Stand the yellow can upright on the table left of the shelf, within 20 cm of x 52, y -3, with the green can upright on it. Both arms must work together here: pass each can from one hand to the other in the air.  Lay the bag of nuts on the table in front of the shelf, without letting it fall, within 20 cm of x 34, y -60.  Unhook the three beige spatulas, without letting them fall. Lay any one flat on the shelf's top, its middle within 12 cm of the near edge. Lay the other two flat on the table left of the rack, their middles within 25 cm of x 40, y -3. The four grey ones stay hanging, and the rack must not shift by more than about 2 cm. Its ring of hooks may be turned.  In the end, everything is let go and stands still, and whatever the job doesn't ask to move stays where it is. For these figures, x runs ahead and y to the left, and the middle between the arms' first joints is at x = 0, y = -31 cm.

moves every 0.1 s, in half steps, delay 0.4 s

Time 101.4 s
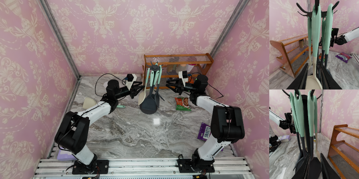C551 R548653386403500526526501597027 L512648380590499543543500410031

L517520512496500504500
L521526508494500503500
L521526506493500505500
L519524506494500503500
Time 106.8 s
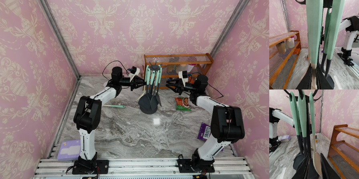C551 R548653386403500526526501597027 L518651386600501495495496400011

L469470511
L473472509504494498490
L479470508504494498490
L481472506504496498490
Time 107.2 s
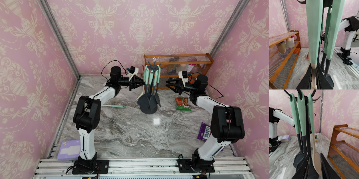C551 R548653386403500526526501597027 L516651386600501494494496400011

L483472506504496498490
L481472506504496498490
L483472506
L490472503
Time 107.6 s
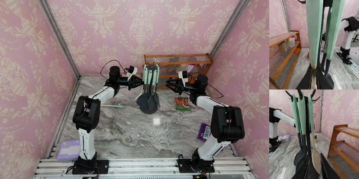C551 R548653386403500526526501597027 L514651386600501494494496400011

L496476498
L502484496
L507494495
L509496495
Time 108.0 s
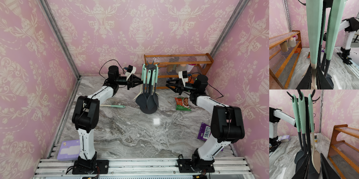C551 R548653386403500526526501597027 L512650388600501496496495400011

L509498495
L506498497
L504498498
L504500496
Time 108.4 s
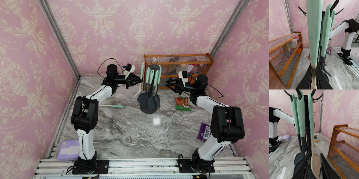C551 R548653386403500526526501597027 L511648388600501497497496400011

L504500496
L504502496
L502502498
L502500498
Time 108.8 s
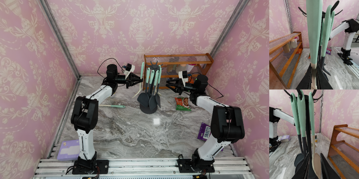C551 R548653386403500526526501597027 L511648388600501497497497400011

hold
hold
R475496507500496500500
R455492511500494500500
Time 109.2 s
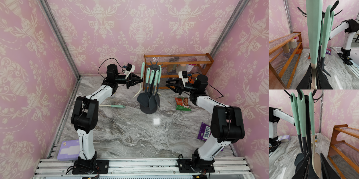C551 R548653386403500526526501597027 L511648388600501497497497400011

R444488516500492498500
R456486514
R470486513
R476492514
R472494513
R470492513
R479490510
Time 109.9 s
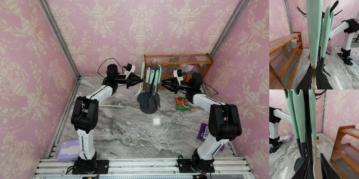C551 R541652387402501521521502598027 L511647388600500496496497400011

R483488510
R483486510
R481486510
R479488508
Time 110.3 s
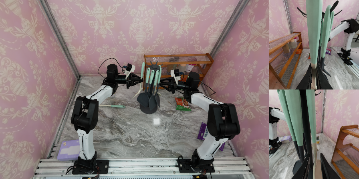C551 R537653388402501521521504598027 L511647388600500496496497400011

R479488506
R483488506
R489488507
R493488507
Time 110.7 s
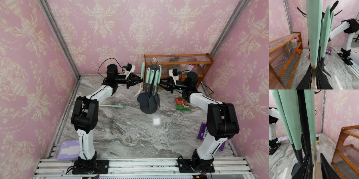C551 R535653388402501522522503598027 L511647388600500496496497400011

R495488506
R495488506
R496488504
R498494502
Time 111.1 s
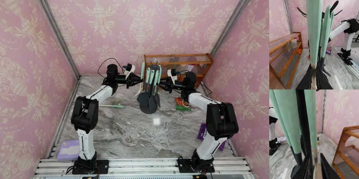C551 R533653388402501522522504597027 L511647388600500496496497400011

hold
hold
hold
hold
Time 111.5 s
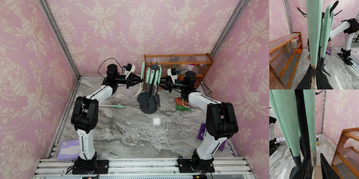C551 R532651389403501522522501597027 L511647388600500496496497400011

hold
R500500500500500502491
R500500500500500502491
R500500500500500500485
R500498498500500500487
R500498498500500500490
R502498500498500500492
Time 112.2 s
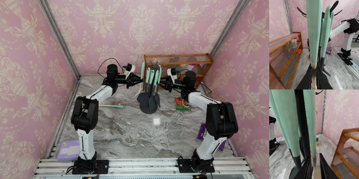C551 R532652389402501522522501597021 L511647388600500496496497400011

R502498500498500500495
R502498498498500500495
R506494501
R510490503
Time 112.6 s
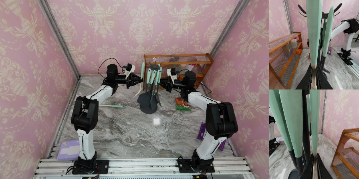C551 R532652389402501522522501598009 L511647388600500496496497400011

R514486505
R517482506
R521480506
R521478506
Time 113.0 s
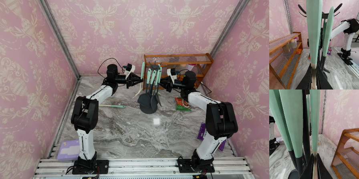C551 R532652389402501522522501598009 L511647388600500496496497400011

R520480504
R520484504
R516488502
R516490502
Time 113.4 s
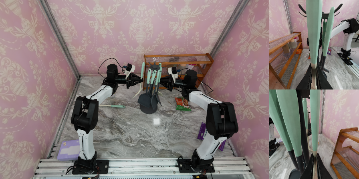C551 R534650391403501523523503597009 L511647388600500496496497400011

R516490504
R516492504
R512494501
R506496499
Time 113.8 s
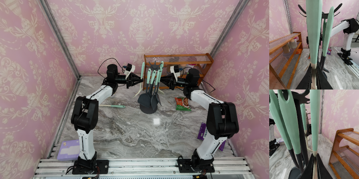C551 R537649392403501523523503597009 L511647388600500496496497400011

R502496498
R502496498
R502496498
R502496498
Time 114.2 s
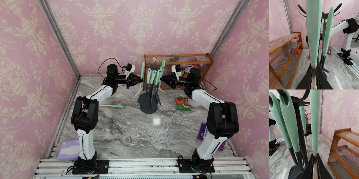C551 R539648392403501523523503597009 L511647388600500496496497400011

hold
hold
hold
hold
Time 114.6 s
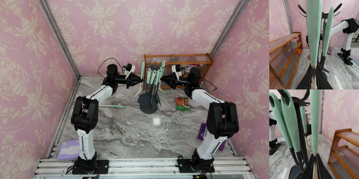C551 R539648392403501522522503597009 L511647388600500496496497400011

hold
R527496515504512496492 L472504503500486502490
R553492530505522490492 L445506504500470504490
R559490532503524488492 L439506506499468506490
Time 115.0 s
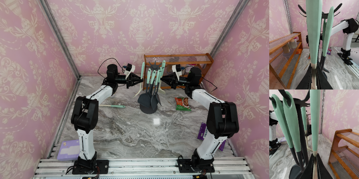C551 R539648392402501522522503598009 L511647388600500496496497400011

R547482529504530478492 L437510504503462514490
R528476519505532470492 L444524498504458523490
R519470512506534462492 L449552485501456532490
R517462506509536457492 L452564481498456540490
R516466504507536454492 L444578480499460546490
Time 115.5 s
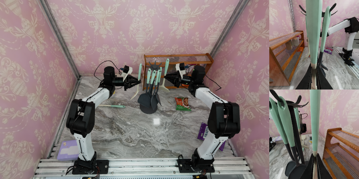C551 R547647397405504531531499595009 L506648386600502506506497400011

R512474503505536452492 L438590477499466552490
R510488497502528464492 L449580485496478542490
R512488497502528466492 L446580482496484542490
R516482498504528464492 L438584477495486544490
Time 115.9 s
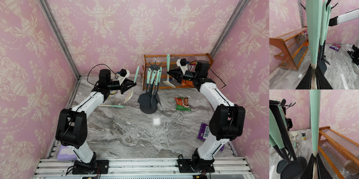C551 R551642402413517546545489589009 L499651382595515526526502403011

R512470497505524468492 L442574474496488540490
R512460497509524467492 L441570470498492542490
R516464500507528467492 L437572467499494544490
R514470497507524471492 L441568470498494540490
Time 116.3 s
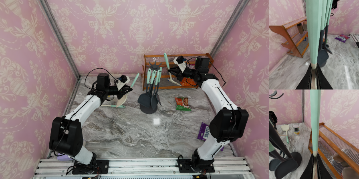C551 R553641405425532558554479581009 L493659378587534537535510407011

R516468502509526469492 L437574467496496542490
R520470504508526465492 L435574465495496544490
R518472504507524469492 L441568468496498538490
R519474510509524467492 L435570463496498542490
